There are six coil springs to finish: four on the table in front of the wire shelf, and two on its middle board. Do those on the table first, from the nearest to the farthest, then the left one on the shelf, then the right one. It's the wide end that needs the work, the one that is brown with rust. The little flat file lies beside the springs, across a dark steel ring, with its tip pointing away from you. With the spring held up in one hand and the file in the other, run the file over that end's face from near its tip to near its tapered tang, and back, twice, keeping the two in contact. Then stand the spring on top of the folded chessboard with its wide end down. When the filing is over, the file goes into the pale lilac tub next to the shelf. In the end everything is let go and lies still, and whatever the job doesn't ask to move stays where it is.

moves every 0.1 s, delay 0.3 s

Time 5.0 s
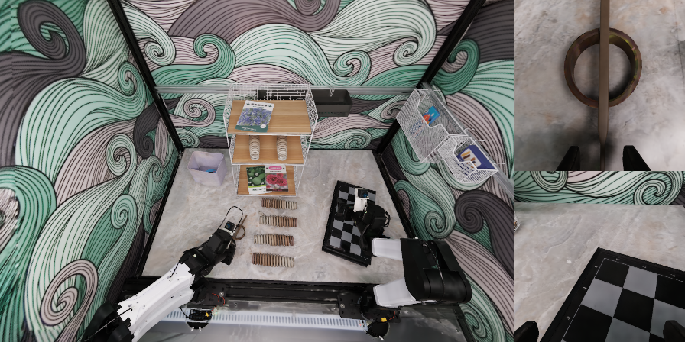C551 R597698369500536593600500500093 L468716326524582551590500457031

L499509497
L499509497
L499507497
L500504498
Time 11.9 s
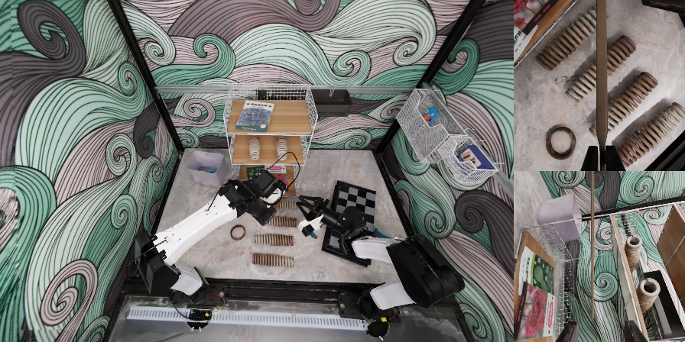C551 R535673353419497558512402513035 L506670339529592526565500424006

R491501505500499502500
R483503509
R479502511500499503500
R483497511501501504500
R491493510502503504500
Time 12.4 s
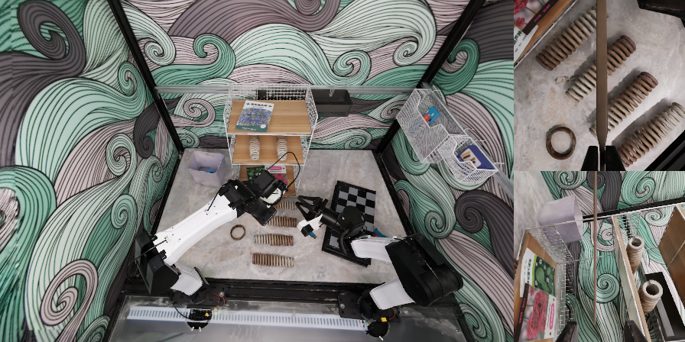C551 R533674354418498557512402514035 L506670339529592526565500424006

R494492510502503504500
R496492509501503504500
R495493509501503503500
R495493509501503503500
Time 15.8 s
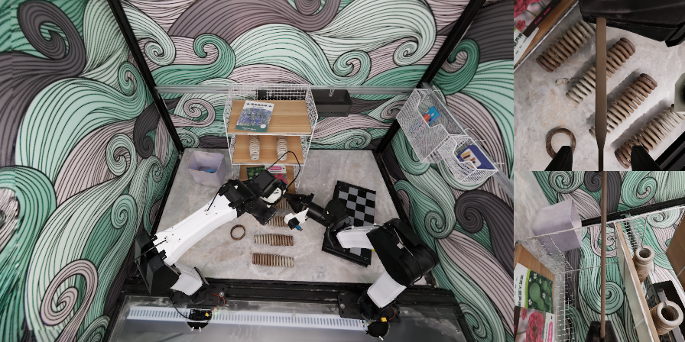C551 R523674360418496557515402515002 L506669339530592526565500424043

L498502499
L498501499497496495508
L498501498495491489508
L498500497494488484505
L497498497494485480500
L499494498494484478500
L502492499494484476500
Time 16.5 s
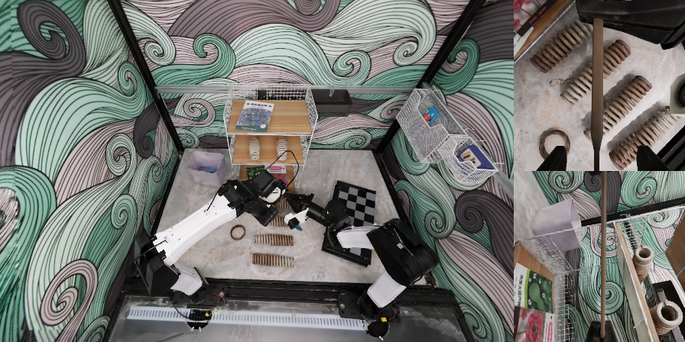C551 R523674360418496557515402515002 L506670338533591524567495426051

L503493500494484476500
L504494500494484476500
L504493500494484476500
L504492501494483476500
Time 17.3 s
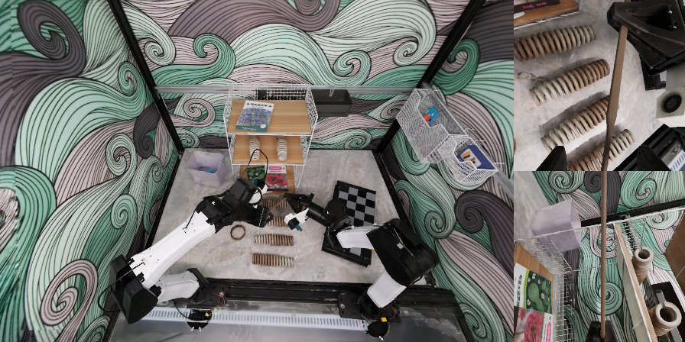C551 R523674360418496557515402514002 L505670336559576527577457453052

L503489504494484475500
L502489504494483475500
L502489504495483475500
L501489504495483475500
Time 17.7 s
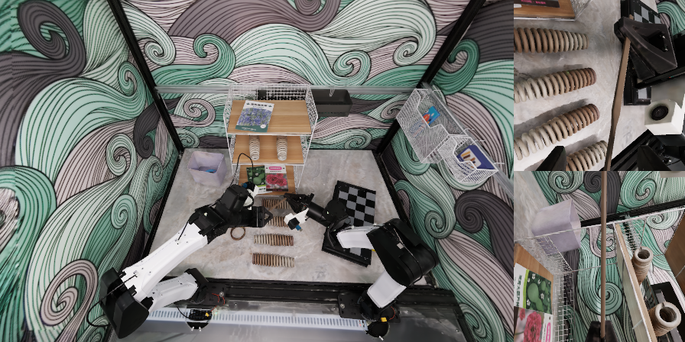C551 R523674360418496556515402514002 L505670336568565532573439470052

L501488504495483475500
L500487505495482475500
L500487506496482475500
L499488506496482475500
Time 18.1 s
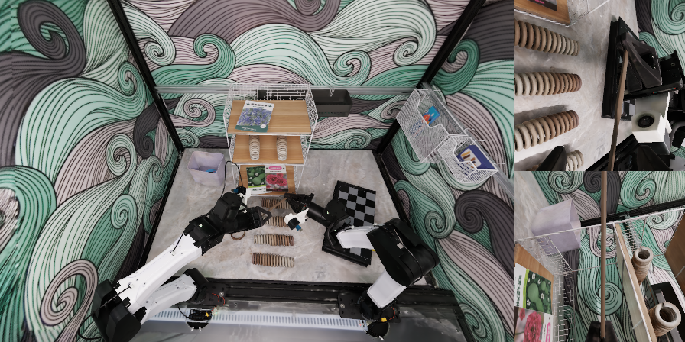C551 R523674360418496556515402514002 L504669336576551540560421488052

L499488506496481475500
L498487506496481475500
L497486507496481475500
L495486508495480475500
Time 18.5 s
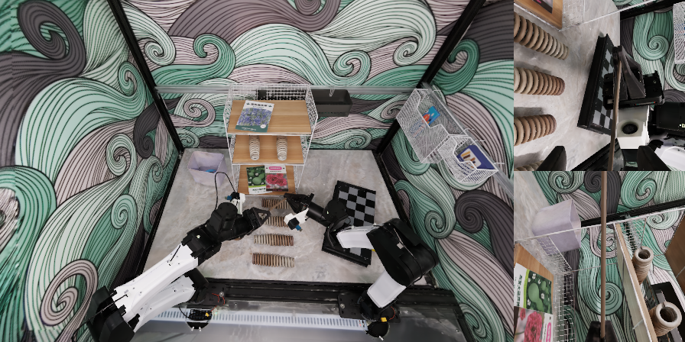C551 R523674360418496556515402514002 L504669335578540548546411500052

L494487508497484481500
L494488507499489486500
L494490507501492491500
L495494505502495494500
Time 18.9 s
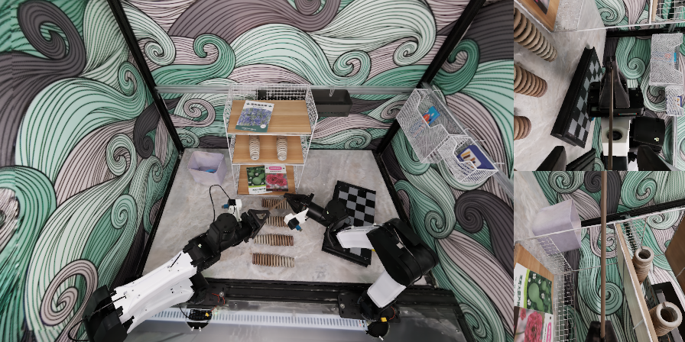C551 R523674360418496556515402514002 L505668335577529557527405512052

L496497504502496496500
L496498503502497497500
L497498502501498498500
L498497501
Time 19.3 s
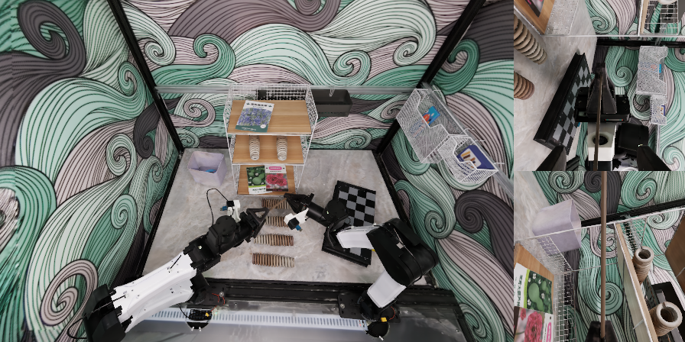C551 R523674360418496556515402514002 L505666336576524561519403514052

hold
hold
hold
L500502500
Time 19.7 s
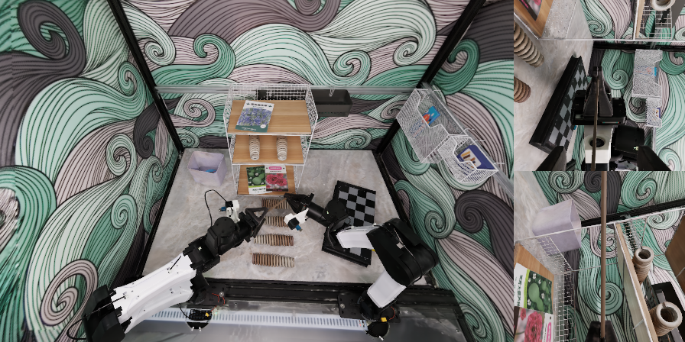C551 R523674360418496556515402514002 L504665336575521563517402513052

L500502500
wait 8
L503503503500500500473
L505505506500500500473
L507505507501500500485
L506500505
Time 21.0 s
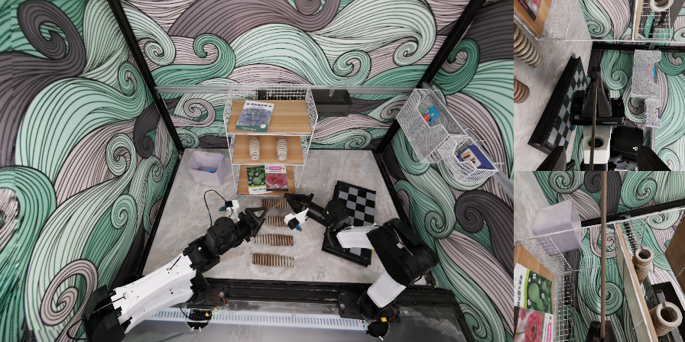C551 R523674360418496556515402514002 L504665336575521563516402513046

L506498504
L506495505503500498500
L507496506503500497500
L507498507502500498500
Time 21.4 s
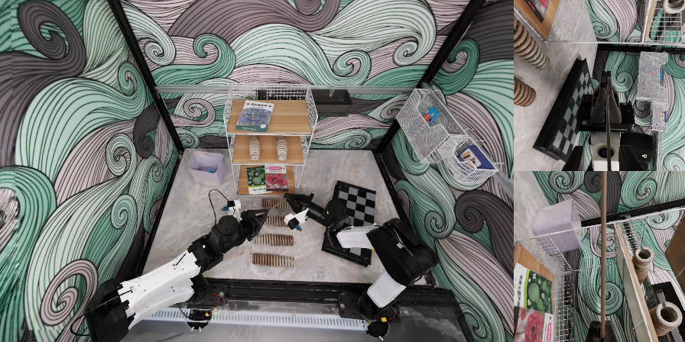C551 R523674360418496556515402514002 L505668338574524563518403515025

L505496504502500498500
L503494503502500498500
L502493501502500498500
L502494501
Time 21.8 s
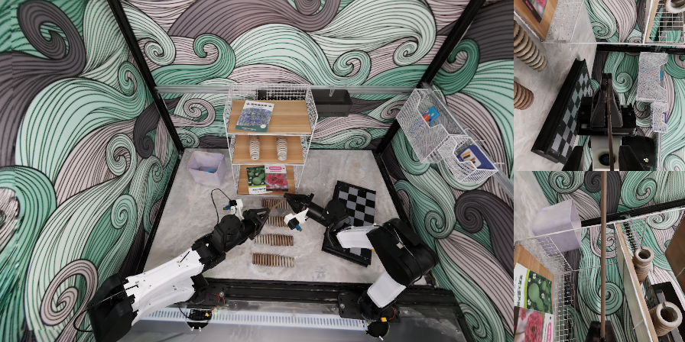C551 R523674360418496556515402514002 L507669340574523563518403515025

L502495501
L502495501
L502496500
L501496500
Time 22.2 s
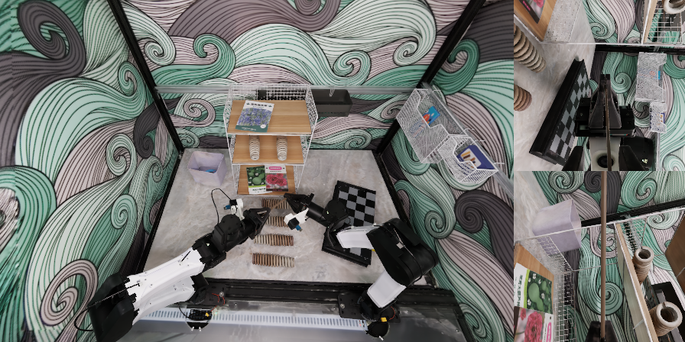C551 R523674360418496556515402514002 L507669340574522563517402514025

L501497500
L501497500
L501498500
hold
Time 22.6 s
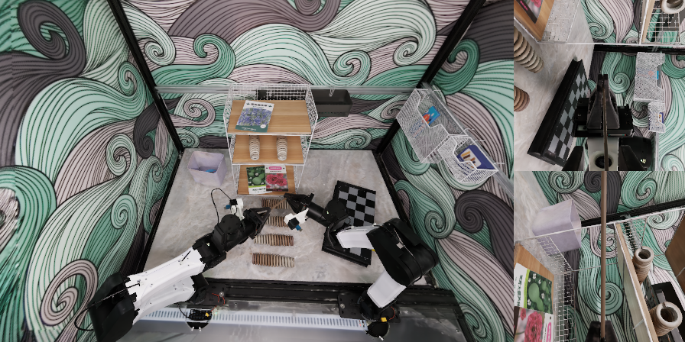C551 R523674360418496556515402514002 L507668340574521564516402514025

L501498500
hold
L501498500
L501498500
hold
L500498500
L500498500
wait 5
L500499500501500500475
L500499500501500500475
L500499500501500500492
hold
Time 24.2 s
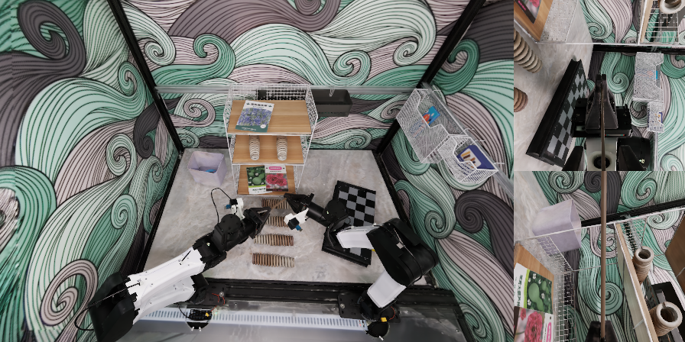C551 R523674360418496556515402514002 L507668340574521564516402513017

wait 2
R500500500501500500528
R500500500501500500528
R500500500500500500519
hold
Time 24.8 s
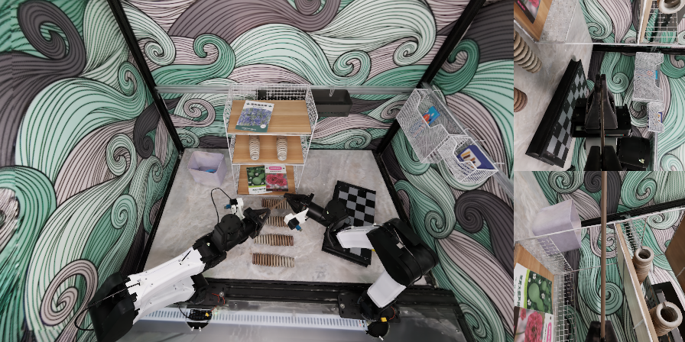C551 R523674360418496556515402514006 L507668340574521564516402513003

hold
hold
R509505489495500500537 L486501504498498501498
R519509479490500500537 L473500507496497503498
R519507478490500500519 L473501506496497504498
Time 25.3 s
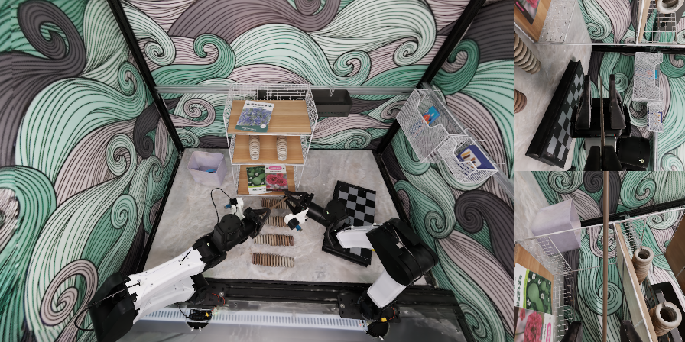C551 R523674360418496556515402514029 L507668341574520564516402512003

R506504481487500500500 L479509509492496509498
R491508485481500500500 L488517513488495513498
R484519483474501498500 L491518513484494517498
R480525481471502496500 L491518509483493519498
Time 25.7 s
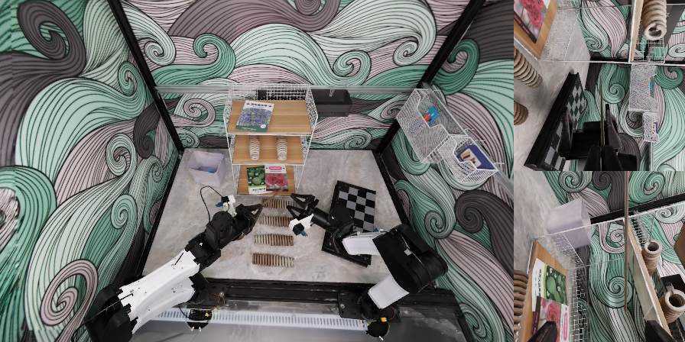C551 R528677355418500558514403521065 L500665344570520569515402513003

R484526481470503494500 L488510490483497517498
R487525481470505494500 L484505473483500515498
R492521480471506494500 L477506461483502514498
R494520477471506494500 L472506455482503514498
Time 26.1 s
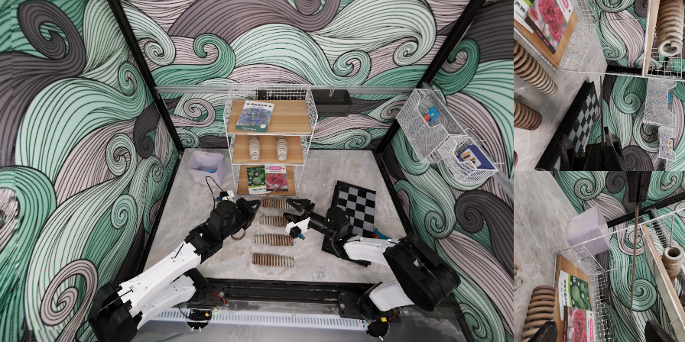C551 R522681348417513554512409540065 L499665348563535569526406524003

R498515484478505495500 L475513466484501512498
R499514483479505495500 L473517465483501513498
R499514481478505495500 L471519462481501514498
R497509482482504497500 L475515466483501512498
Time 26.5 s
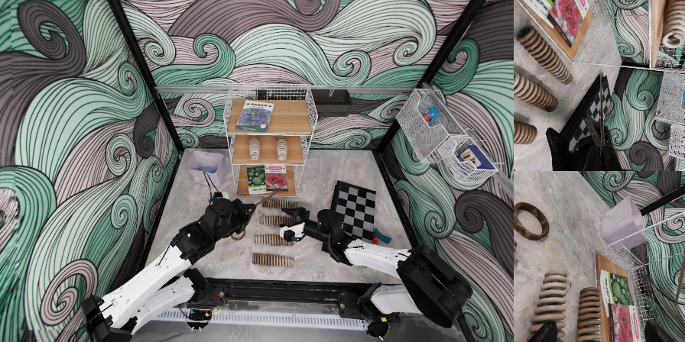C551 R519687341420532551509422562065 L494659340561546565534411531003

R497506481482504497500 L473508464484501511498
R497507480481504496500 L471510461483501511498
R496505481483504497500 L472511462483501511498
R496505477481504496500 L479512471486500508498
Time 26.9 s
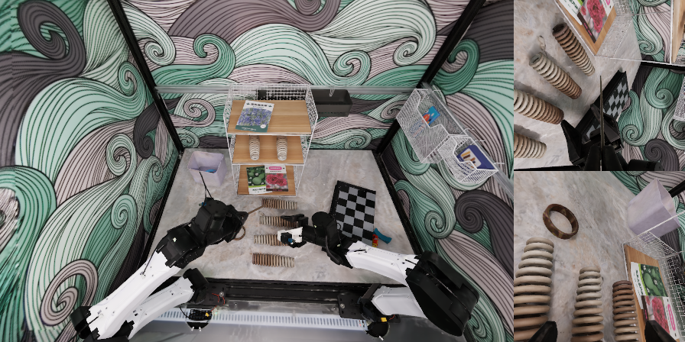C551 R519693336423545546508435576065 L487659332556558559543418539003

R496506474478504495500 L486515480488500506498
R495505469475505494500 L492515487490499505498
R496503466474505493500 L494513490492499504498
R499503465474506492500 L496510492493499503498
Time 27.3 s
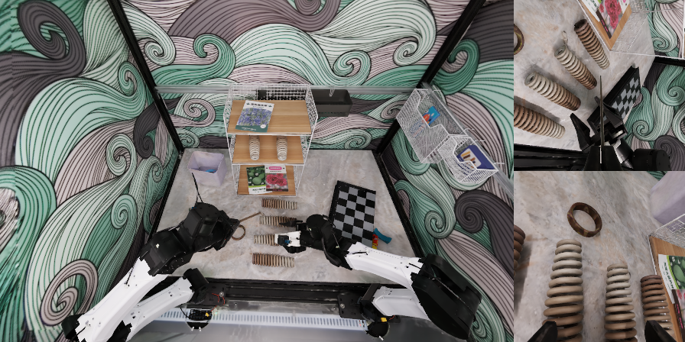C551 R517697329427556539507450586065 L481657324554565554548424544003

R502503467476506492500 L496509493494499502498
R504502472480506493500 L497507495495500502498
R504503477484505494500 L499505496497500501498
R503502481488504495500 L500502498
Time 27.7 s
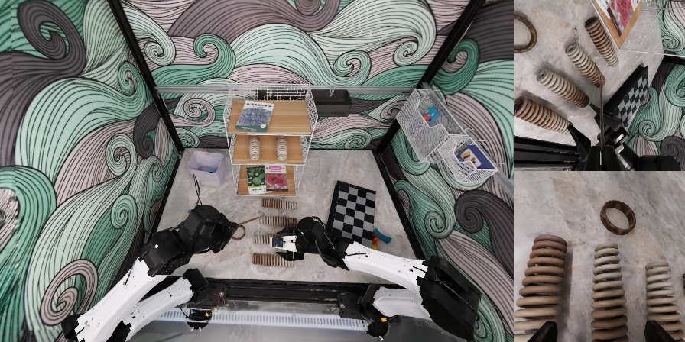C551 R515698320431568526508471595065 L480659323552568551550427547003

R501500485490503496500
R499500488492502497500
R498499490493502497500
R498501489494501497500
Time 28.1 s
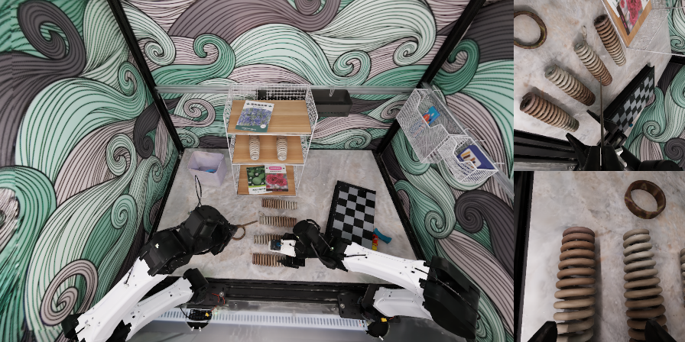C551 R516701313437575518510486598065 L479660321551571549550429550003

R498502489494501497500
R498501490495501497500
R499499494496501498500
R499497496
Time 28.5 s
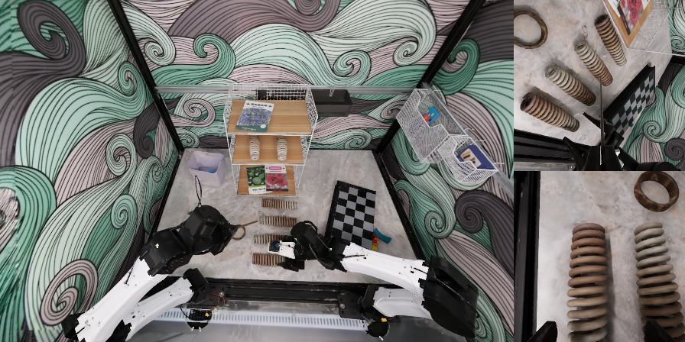C551 R515703311439578514512492599065 L479660321551571549550430550003

R498496498
R498496498
R498496498
R498496498
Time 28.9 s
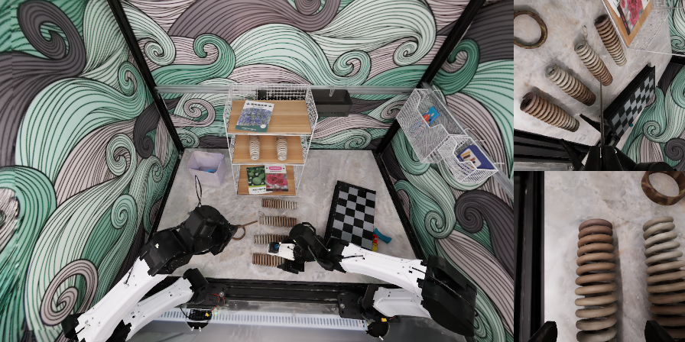C551 R515704309440579513513494599065 L479660321551571549550430550003

R500498498
hold
hold
hold
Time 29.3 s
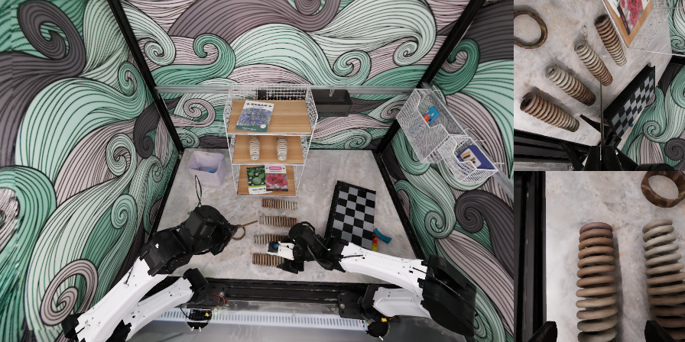C551 R515702309440579512513495599065 L479660321551571549550430550003

hold
hold
R493510501
R487519501500499501500
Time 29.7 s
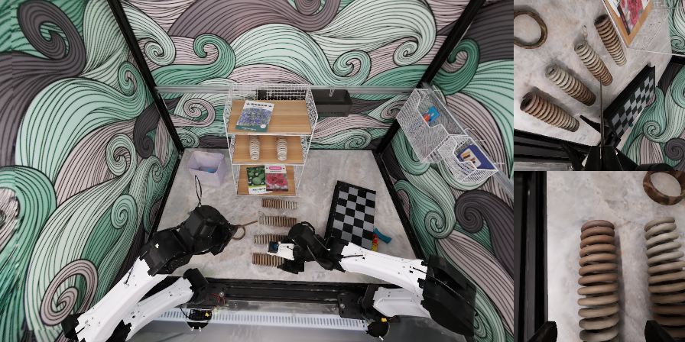C551 R515703309441580512513495599065 L479660321551571549550429550003

R485524502
R488524503
R491519504
R493518503
R496514502
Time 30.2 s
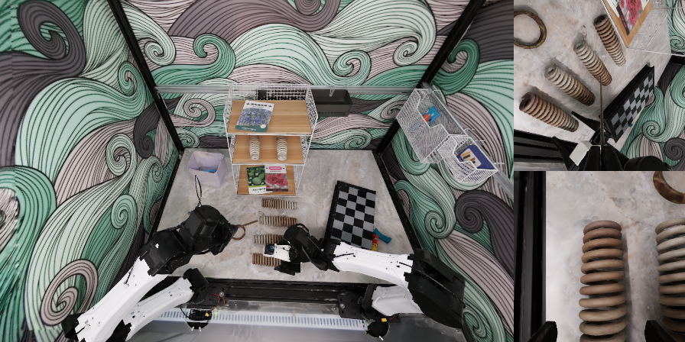C551 R512708309442581510512497599065 L479660321551571549550429550003

R497513502
R498512502
R499514501
R500515500
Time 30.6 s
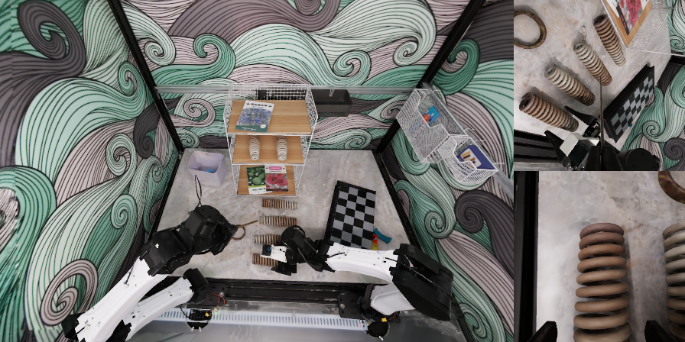C551 R510712309440580510512496599065 L479660322551571549550429550003

R500515500
R500514500
R501511500
R502509500
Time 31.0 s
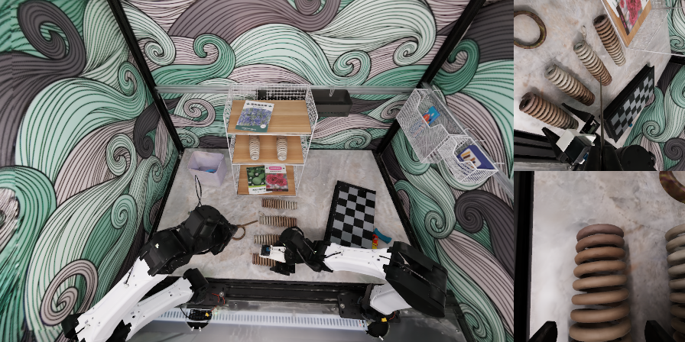C551 R509714310440579510512496599065 L479660322551571549550429550003

R502507499
R503507499
R503508499
R504508499
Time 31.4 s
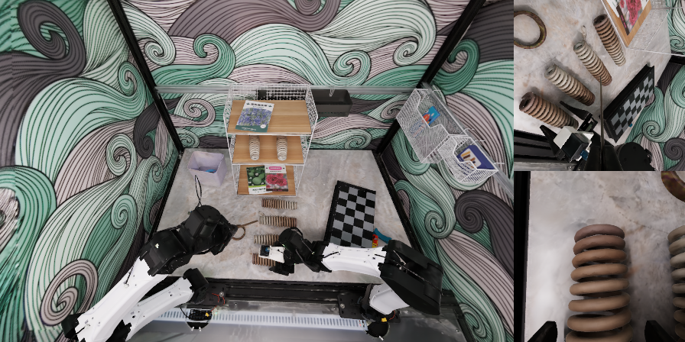C551 R508715310440579511512496599065 L479660322551571549550429550003

R503507499
R502504500
hold
hold
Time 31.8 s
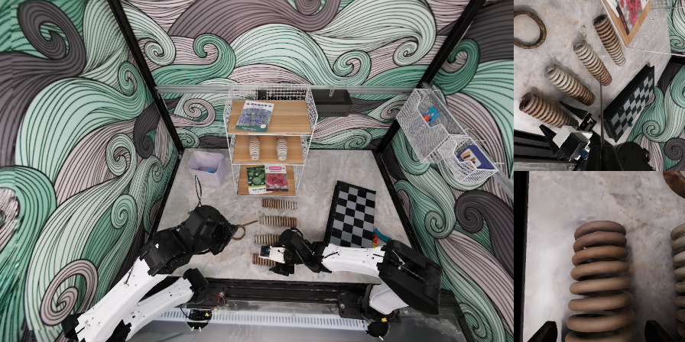C551 R509717310440579511512496599065 L479660322551571549550429550003

hold
hold
hold
R501500500500499499460
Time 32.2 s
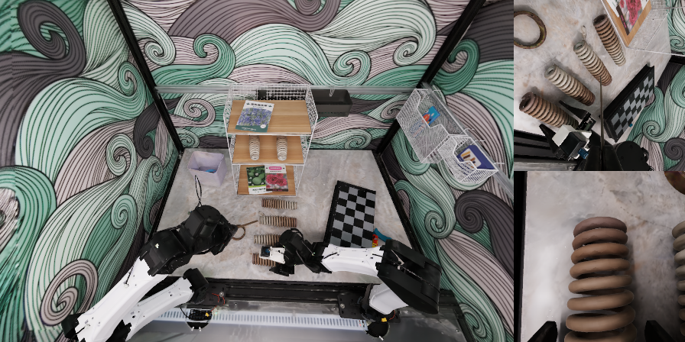C551 R509717310440579511512495599065 L479660322551571549550429550003

R501500500500499499460
R501501500500499499475
R501500500500500499475
R501500500500500499475
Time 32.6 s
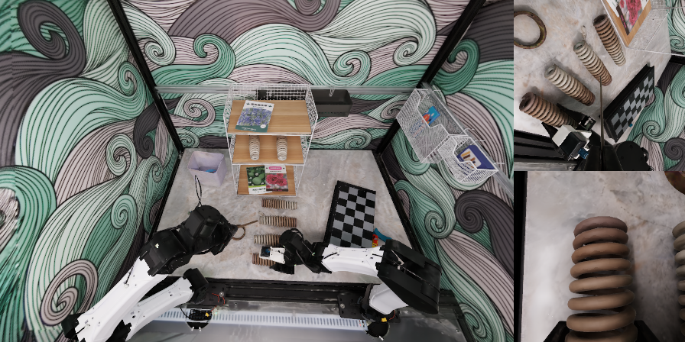C551 R509717310440579511512495599047 L479660322551571549550429550003

R504486499503498498490
R507471498507495497490
R508468498507495497490
R507462498513492497490
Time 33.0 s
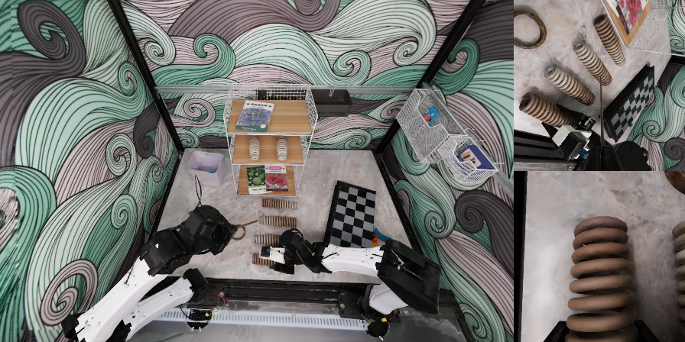C551 R509717310440579511512495599048 L479660322551571549550429550003

R502456500518488499490
R500451502523485499490
R498447506526484500490
R499445509527484501490
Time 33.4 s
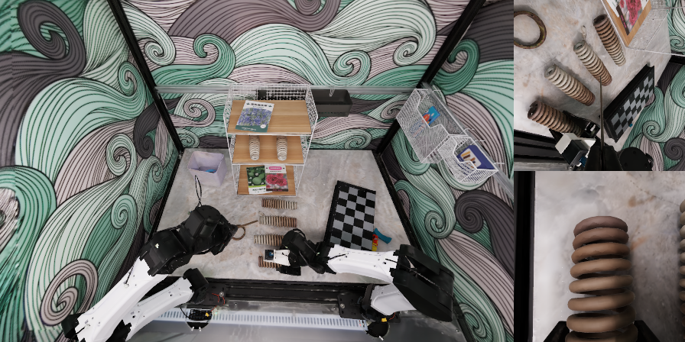C551 R516715307449585511507491599048 L479660322551571549550429550003

R502445510527484500490
R505442510528485499490
R507439510528485499490
R508437510528485499490
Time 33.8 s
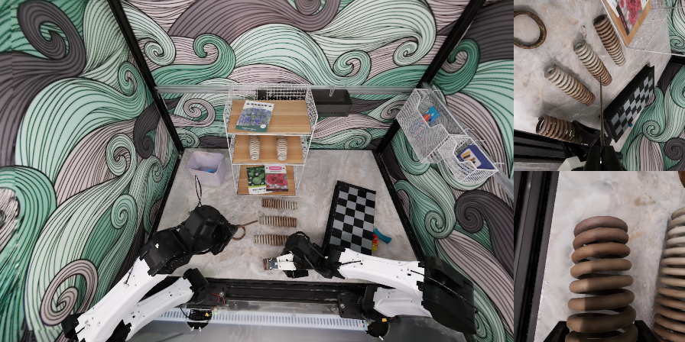C551 R520707306454587519489473596048 L479660322551571549550429550003

R510436510528485499490
R511437509528485498490
R512438508528485497490
R513439508528485497490
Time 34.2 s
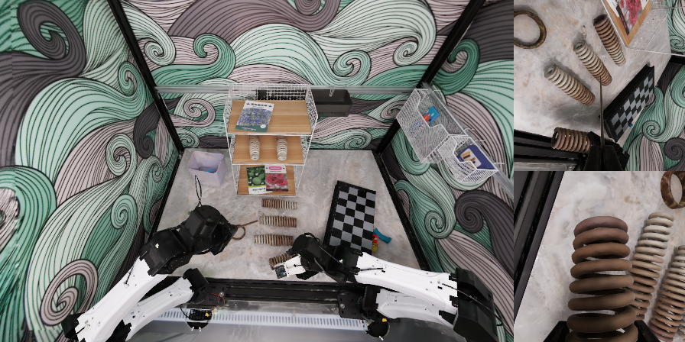C551 R527695306457585531470454584048 L479660322551571549550429550003

R514439508528485497490
R514440508527486498490 L510495490500507500498
R513440508527487498490 L520490479499515500498
R508448508522490500490 L520490478499515500498
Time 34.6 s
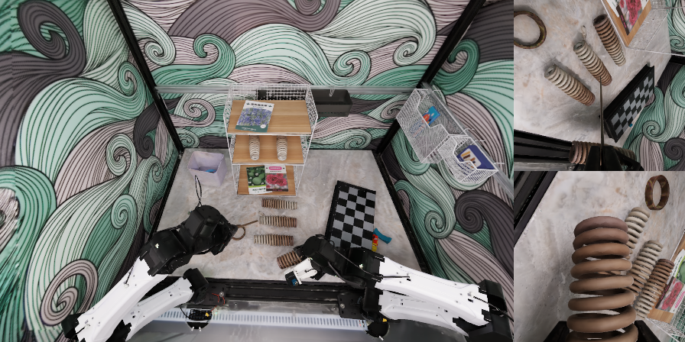C551 R532686306459582540454444569048 L479660322551571549550429550003

R508448508522491501490 L520491476499516501498
R510446508523491501490 L521493473498517502498
R508448507521492502490 L518494476498515502498
R508445507522492503490 L518493475499515502498
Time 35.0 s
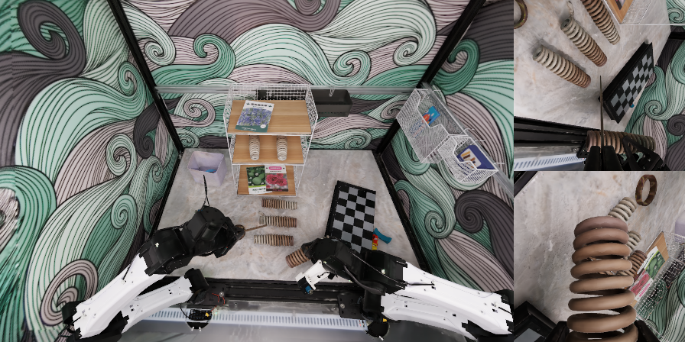C551 R538677306460578548440438551048 L486656316559569542556428541003

R507447508522492503490 L516494475499514503498
R508449507521493503490 L516493475499514503498
R505454507517495505490 L510496484499509502498
R501460507514498507490 L507500489500506502498
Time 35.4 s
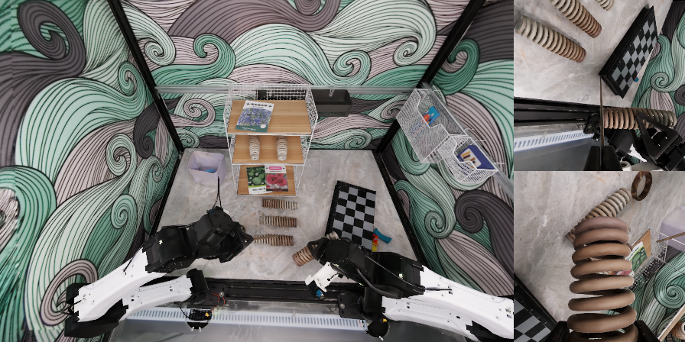C551 R542670306460574554431437535048 L493653308566569530562428530003

R498466507511500509490 L506501490500505502498
R496468507509501510490 L508499489500506502498
R496468507509501511490 L508498492500504502498
R495468507508501511490 L506499495500503501498
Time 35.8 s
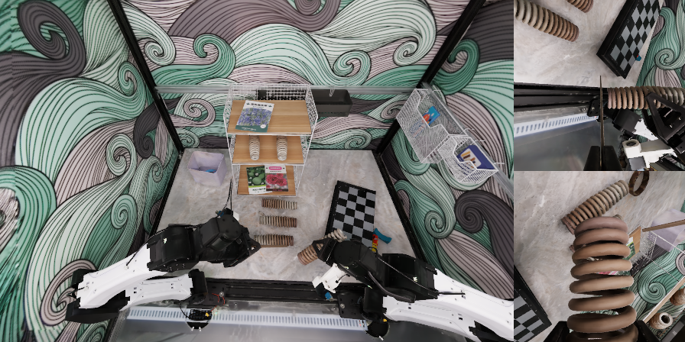C551 R545666306460571557425438525048 L498650302568570521566428523003

R495470507508502511490 L505499495500503501498
R494476506506502509490 L505499495
R494486505504501506490 L506498494501503500498
R495494503501500503490 L505497495501503500498
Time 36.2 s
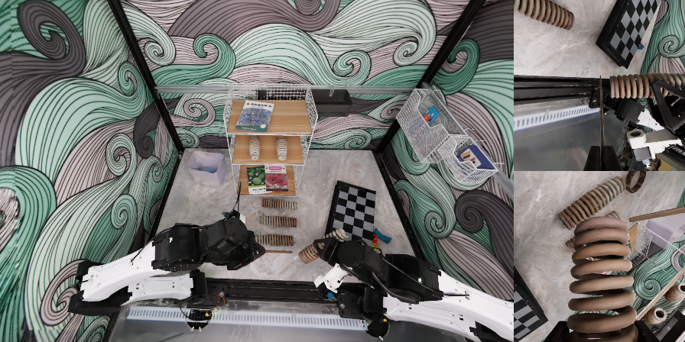C551 R545662307458568560426436522048 L501650299569571517568429519003

R496498501 L503498499
R498500500 L501498501
hold
hold
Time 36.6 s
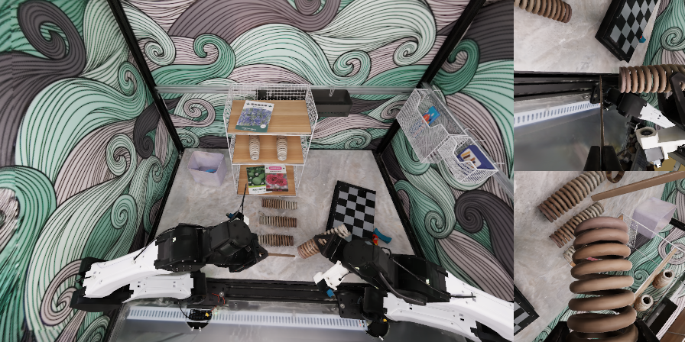C551 R544658308455563563431431520048 L503650297569571514569430516003

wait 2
L505496502499500499498
L510493504498500498498
L514491504497501498498
L513492505497501498498
L510495503497501499498
